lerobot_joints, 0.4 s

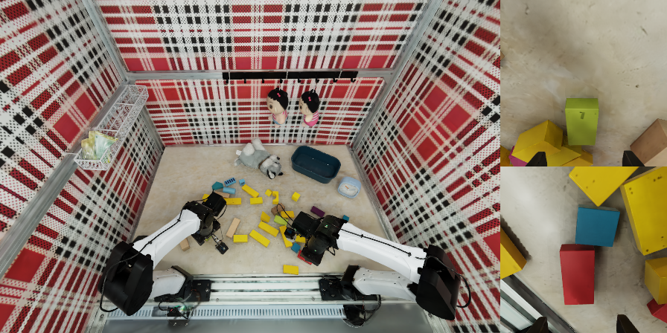R joints 50 68 42 -64 1 -9, 114 -176 67, 2 -1 -100, 85 -53 2, 45. L joints -28 74 44 -57 -11 106, 196 237 65, 14 15 -98, -72 69 0, 51. Camera -119 52 888, 63 0 -78, 0 -100 -1
{"right_j1.pos": 50.1, "right_j2.pos": 68.0, "right_j3.pos": 41.7, "right_j4.pos": -63.6, "right_j5.pos": 1.5, "right_j6.pos": -8.7, "right_grip.pos": 50, "left_j1.pos": -28.4, "left_j2.pos": 73.5, "left_j3.pos": 44.1, "left_j4.pos": -57.2, "left_j5.pos": -11.3, "left_j6.pos": 105.8, "left_grip.pos": 57}

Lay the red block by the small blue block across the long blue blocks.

{"right_j1.pos": 49.8, "right_j2.pos": 67.9, "right_j3.pos": 41.7, "right_j4.pos": -63.5, "right_j5.pos": 0.5, "right_j6.pos": -9.5, "right_grip.pos": 49, "left_j1.pos": -28.4, "left_j2.pos": 73.5, "left_j3.pos": 44.1, "left_j4.pos": -57.2, "left_j5.pos": -11.3, "left_j6.pos": 105.8, "left_grip.pos": 56}
